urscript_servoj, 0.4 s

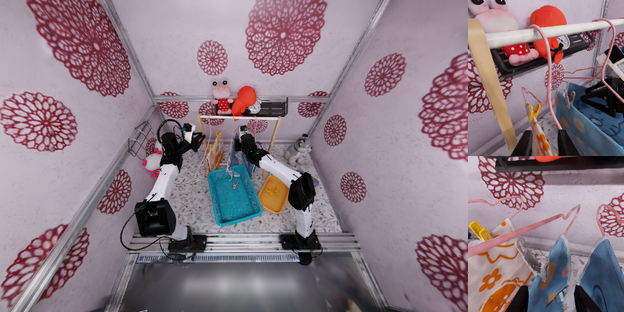R joints 36 118 105 -9 17 14, 521 23 277, 89 29 -34, 27 -96 -11, 41. L joints 6 88 74 9 47 6, 455 229 375, 75 -66 -5, -66 -75 -7, 26. Camera -112 56 891, 63 0 -77, 0 -100 0
servoj([0.6282, 2.0660, 1.8379, -0.1494, 0.3012, 0.2409]) # right
rq_move(141) # right
servoj([0.1066, 1.5291, 1.2874, 0.1585, 0.8160, 0.1116]) # left
rq_move(184) # left

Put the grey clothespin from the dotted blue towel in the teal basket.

rq_move(138) # right
servoj([0.1044, 1.5289, 1.3001, 0.1974, 0.8322, 0.1070]) # left
rq_move(183) # left
